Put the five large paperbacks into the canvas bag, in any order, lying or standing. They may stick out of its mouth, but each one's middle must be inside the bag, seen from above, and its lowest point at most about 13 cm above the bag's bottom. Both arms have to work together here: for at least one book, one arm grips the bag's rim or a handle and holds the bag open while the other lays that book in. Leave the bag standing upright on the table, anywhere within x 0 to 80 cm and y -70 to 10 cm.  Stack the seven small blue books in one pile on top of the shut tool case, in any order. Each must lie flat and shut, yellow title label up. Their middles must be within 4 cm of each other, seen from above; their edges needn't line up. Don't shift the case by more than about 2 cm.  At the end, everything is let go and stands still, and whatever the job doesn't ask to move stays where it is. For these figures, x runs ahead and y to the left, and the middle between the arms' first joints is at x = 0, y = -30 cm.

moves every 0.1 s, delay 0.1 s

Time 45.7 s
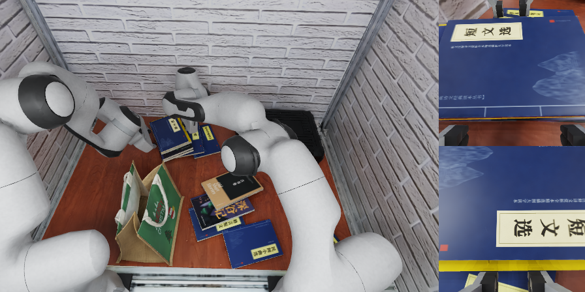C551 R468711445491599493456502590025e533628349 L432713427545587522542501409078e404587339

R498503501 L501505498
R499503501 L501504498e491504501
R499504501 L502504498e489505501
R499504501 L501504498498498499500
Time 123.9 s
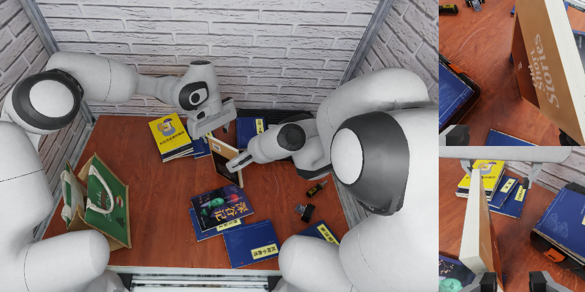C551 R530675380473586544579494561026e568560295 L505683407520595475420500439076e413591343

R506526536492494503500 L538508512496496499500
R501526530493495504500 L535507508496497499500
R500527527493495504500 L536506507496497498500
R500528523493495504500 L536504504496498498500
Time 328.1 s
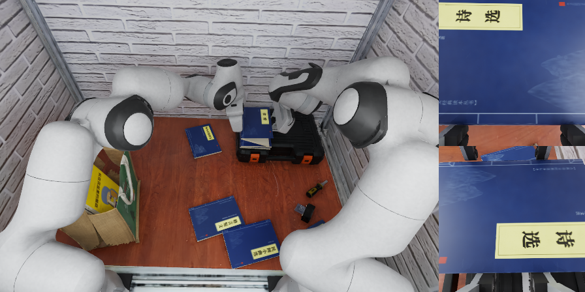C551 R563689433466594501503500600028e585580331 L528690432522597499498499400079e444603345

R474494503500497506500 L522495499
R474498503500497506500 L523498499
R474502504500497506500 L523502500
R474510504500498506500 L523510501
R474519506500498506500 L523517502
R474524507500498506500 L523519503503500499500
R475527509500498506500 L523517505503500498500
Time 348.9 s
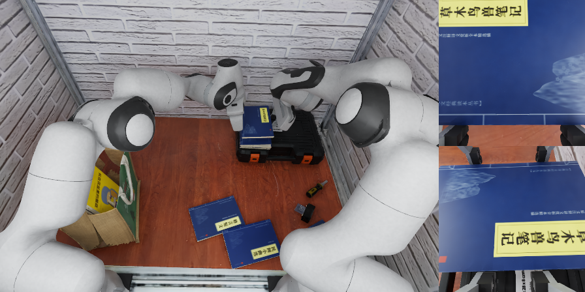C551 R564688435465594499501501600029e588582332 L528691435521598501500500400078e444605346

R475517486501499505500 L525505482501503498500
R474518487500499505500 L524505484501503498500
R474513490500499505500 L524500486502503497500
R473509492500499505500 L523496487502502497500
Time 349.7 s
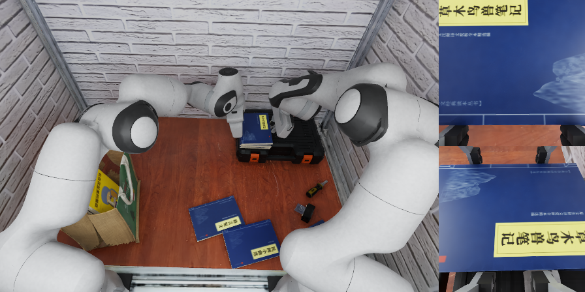C551 R564696433465594500501501600029e589584334 L528699433521598499500499400078e445609347

R492499495500500503500 L506487494502502499500
R492499495500500503500 L506487494
R496499496501500503500 L502488495
R499498497501500503500 L499489496
R502498497 L496489497
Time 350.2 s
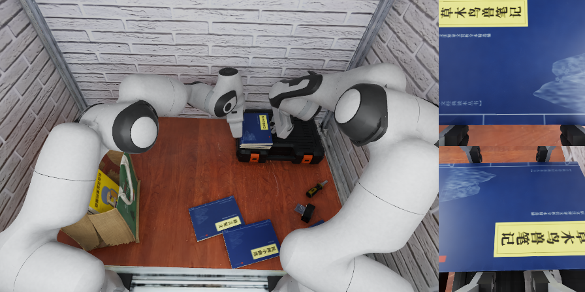C551 R564697433465594500502501600029e589585334 L528699433521598499499499400078e445609347

R504498497 L493490497
R507498497 L490491498
R509498496 L487491498500501501500
R508498495 L488491497
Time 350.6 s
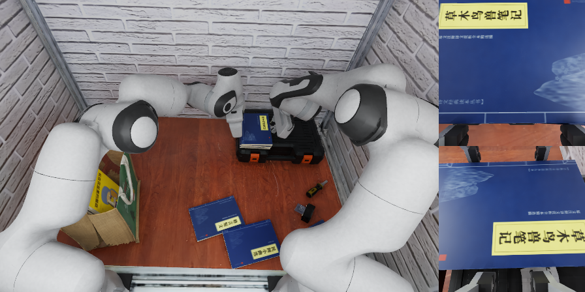C551 R565697434464593500502501600029e589585335 L528699433521598500499500400078e445609348

R506497495 L490491496
R504497494 L492490495
R502496493 L493490494
R502496493 L493490494
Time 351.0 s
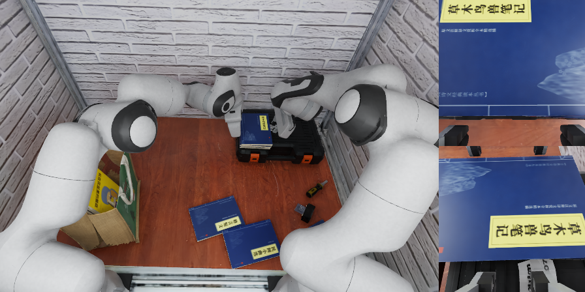C551 R566698435464593501503500600029e590586335 L526699434521598500499500400078e444608348

R502496493 L494490494
R503496493 L495490495
R502497492 L496492496
R501497493 L498496497
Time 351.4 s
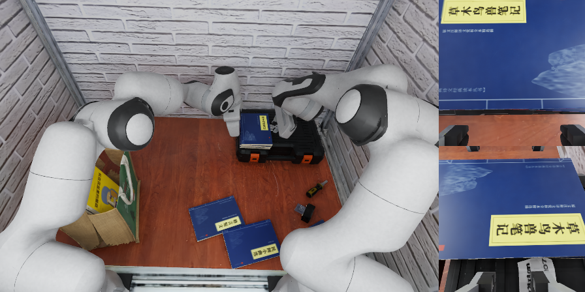C551 R567698435462593501502500600029e590586335 L525698433521598499498499400078e443607348

R499497494
R498496495 L500502500
R499495496 L501503501
R499496497 L501502502
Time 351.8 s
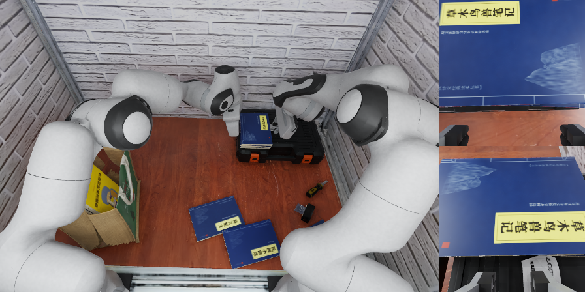C551 R567698434462592500501500600029e590585334 L525696432520598499497500400078e442605347

R499497498 L501502503
L501502503
L501502503
L502502502
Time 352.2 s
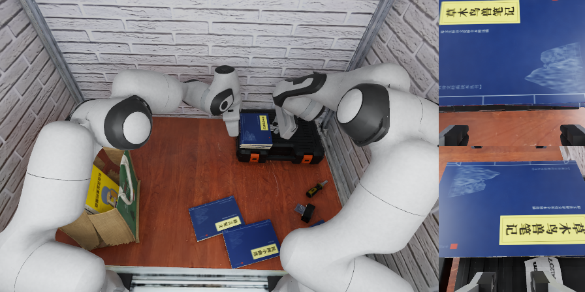C551 R567697433462593500501500600029e590584333 L524696432520598499497500400078e442605347

R500501502 L502502502
R500501502 L502502502
R500501502 L502502502
R500501502 L502502502
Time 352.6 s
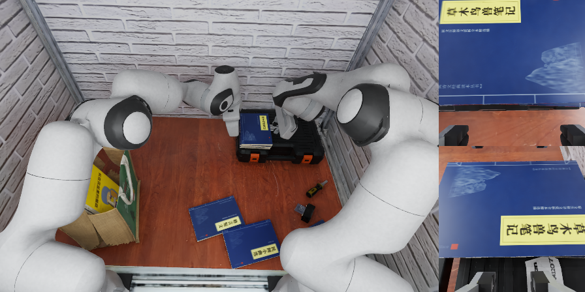C551 R567697433462593500501500600029e590584333 L524696432520598499498500400078e442605347

R500501502 L502501502
R500501502 L502501502
R500501502 L502500502
R500501502 L502500501
R500501502 L502499500
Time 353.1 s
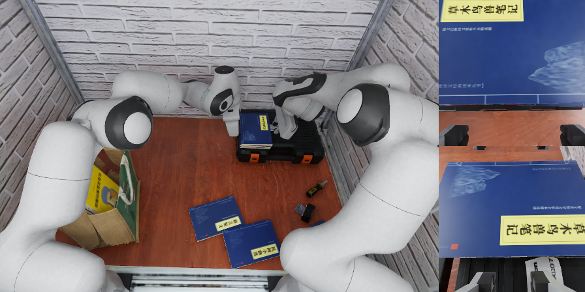C551 R567697433462593500501500600029e590584333 L524697433520598499498500400078e443605347

R500501502
R500501502
R500501502
R500501502
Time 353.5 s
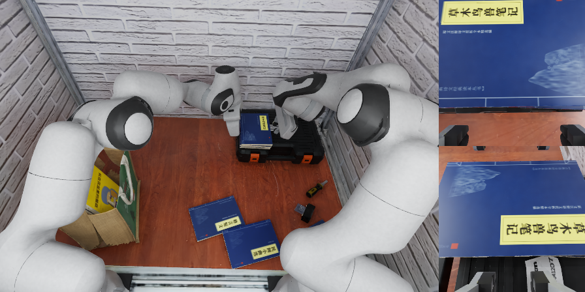C551 R567696433462593500501500600029e590584333 L525697433520598499498500400078e443606347

R499501502
R500495501 L499494500
R500489501 L498487500
R501472500 L496473499501502500500
R503456498 L495459497501505501500
R498445492498510497500 L485468471502513502500
R494439486497519494500 L474482445502520503500
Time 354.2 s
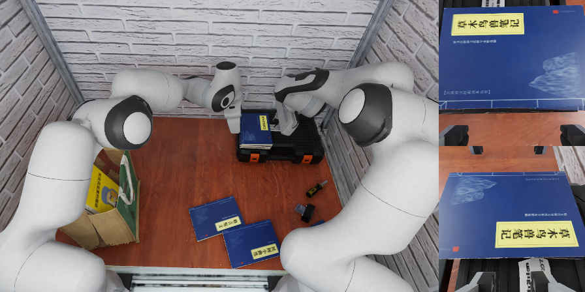C551 R567691435461592501502500600029e589582332 L526692433521598500496500400078e442604346

R485454477495532491500 L464500420502525504500
R478472469493541489500 L456511404503526505500
R474488464493547487500 L451515396504527505500
R475497463494549486500 L448515394505527505500
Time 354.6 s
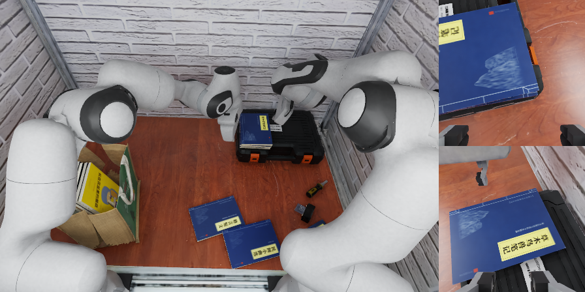C551 R562678433467594508535504594029e583574324 L522691416518598496474501403078e437592341

R481499465494546486500 L448514394505528505500
R486498468495542486500 L449515395506529506500
R493505474497533488500 L455517396507533506500
R497514479499525490500 L461519397507537506500
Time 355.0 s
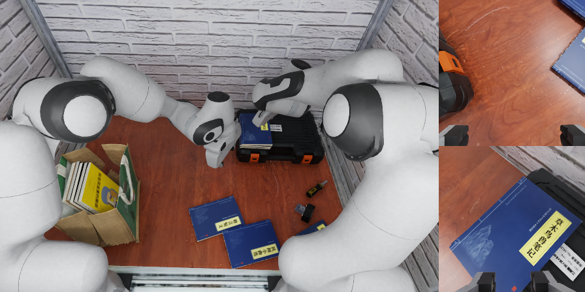C551 R553679425483598511574505567029e574570319 L514697388513599494447502415078e432580332

R502517484500515493500 L468522400507541507500
R505517489501508495500 L473524403508543507500
R507510493501503496500 L478527417507539506500
R507505497501501497500 L481530428506534505500
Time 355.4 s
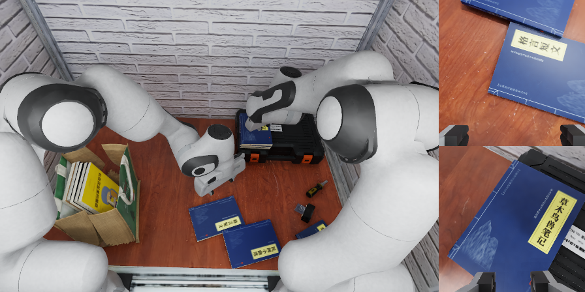C551 R552684421489599512585503553029e571569319 L509705359504600496417501444078e433574325

R505502498501500497500 L483532455504522503500
R504501498502500497500 L483534477503512501500
R503501498502500497500 L486530491501504500500
R503501498501500497500 L488528496
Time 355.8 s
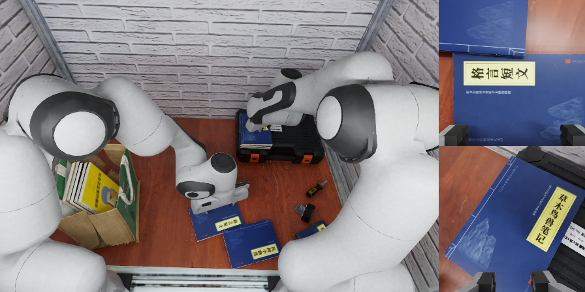C551 R553685421489599512585503553029e571569319 L507713346499600501406499466078e438575323

R503501498501500497500 L491524496
R502500498 L494520497
R501499498 L496514497
R500499498 L496510497
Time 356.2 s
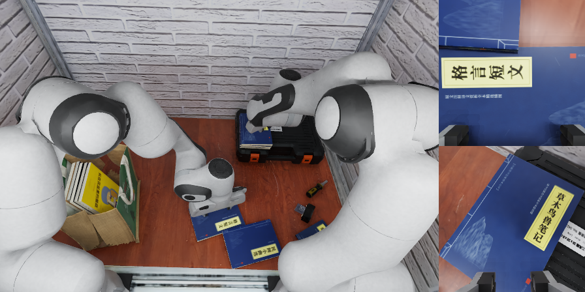C551 R553685421491599513585500553029e571569319 L506719345498600501405499467078e441577326

R501498498 L496506497
R501497499 L496504497
R501497499 L495504497
R501497499 L495504497
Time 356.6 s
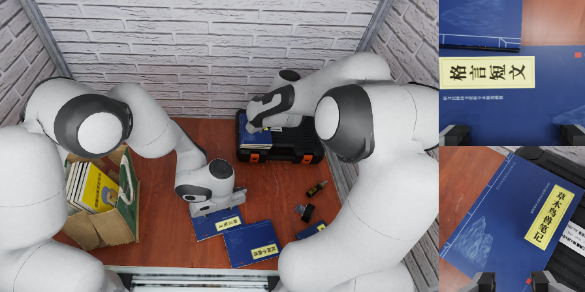C551 R553686421492599513585500553029e570569319 L506720345499600501406499467078e442578327

R500497499 L495504496
R500498499 L495503495
R500499498 L496502495
L497500497
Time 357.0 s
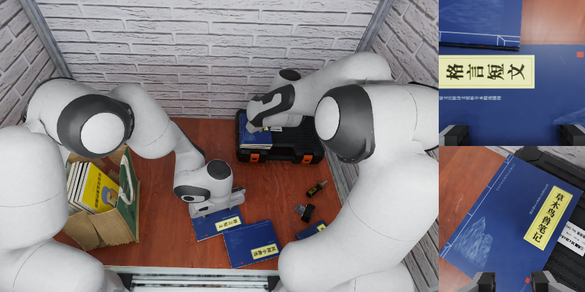C551 R553685421492599514585500553029e570569319 L505721345500600500406500466078e442579327

L498499499
L499498500
L499498501
L499498501
L499498501
L499498501
L499498501
L499498501
L499498501
L499498501
L499498501
L499498501
L499498501
L499498501
L499498501
hold
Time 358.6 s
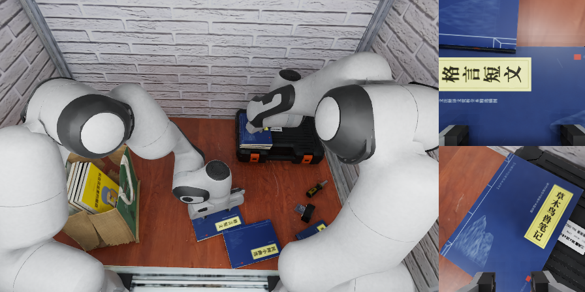C551 R553685421492599513585500553029e570569318 L505721345500600500406500466078e442579327

hold
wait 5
L499502502
L497504503500501500500
L498505503
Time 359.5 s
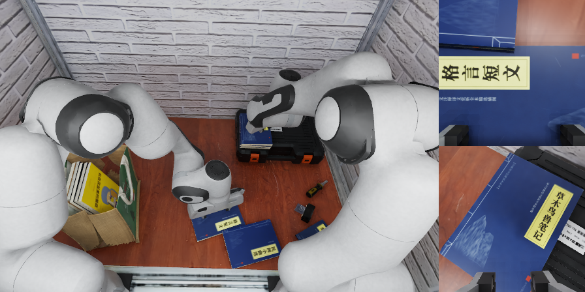C551 R553685421492599513585500553029e570569318 L505721345500600500406500466078e442578327

L499506502
L500508500
L500511498498501500500
L500512499
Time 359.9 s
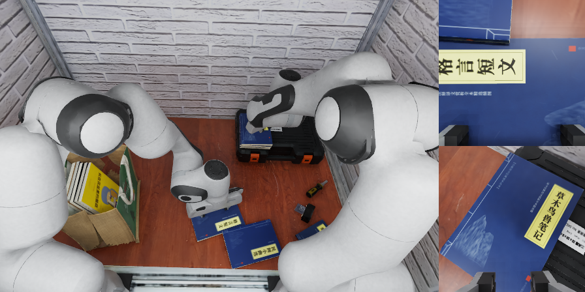C551 R553685420492599513585500553029e570569318 L503722346499600501406499467078e441579327

L501514501497500500500
L500513507498499500500
L500513512498498499500
L498512521498497499500
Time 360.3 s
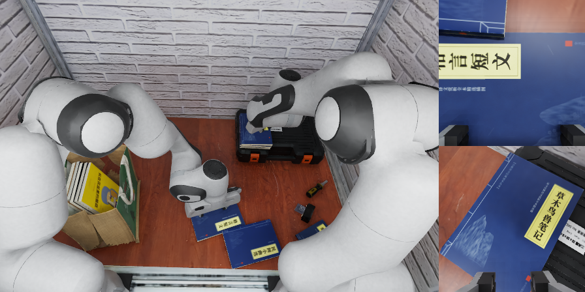C551 R553685420492599513585500553029e570569318 L501722347498600501406499466078e441579327

L498511529498496499500
L498511535498495498500
L498512537497494498500
L498513537497493499500
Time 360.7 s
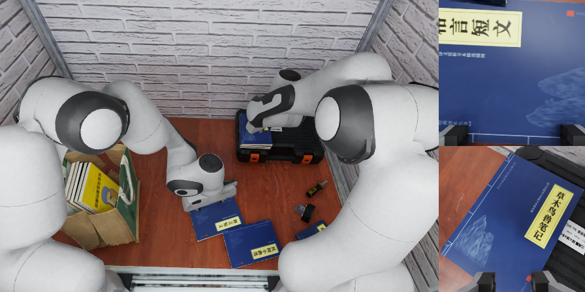C551 R553685420492599513585500553029e570569318 L498722354499600502408500461078e439579328

L499515536496493499500
L500515536496493499500
L500515535496493500500
L503515525495495500500
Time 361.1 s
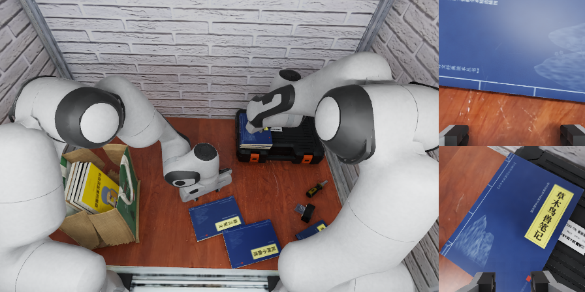C551 R553685420492599513585500553029e570569318 L495722365500600503411501455078e435580331

L503515522495496500500
L504514520495496500500
L505514519496496499500
L506513516496497499500
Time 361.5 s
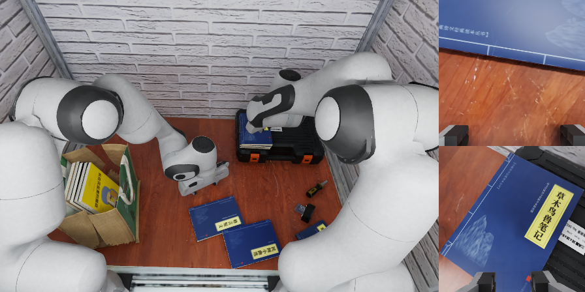C551 R553685420492599513585500553029e570569318 L493722371499600503413501451078e434582333

L506513514496497499500
L505514512495497500500
L505514512495498500500
L505514512495498500500
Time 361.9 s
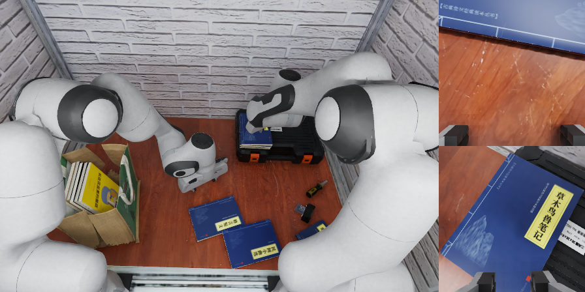C551 R553685421492599513585500553029e570569318 L492722375500600503414501448078e433583334

L506513510495498499500
L506513510496498499500
L506513509496498499500
L507513507496499499500
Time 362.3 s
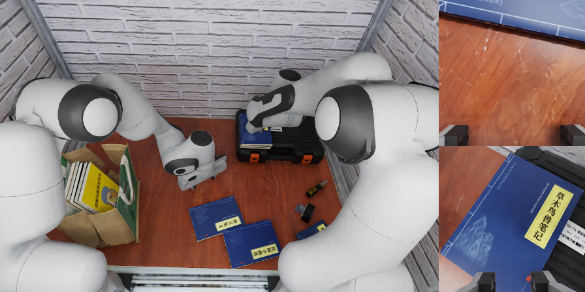C551 R553685421492599513585500553029e570569318 L491722377499600503415501447078e432583335

L507513506495499499500
L508514504495499500500
L508514503495499500500
L508513503496500500500
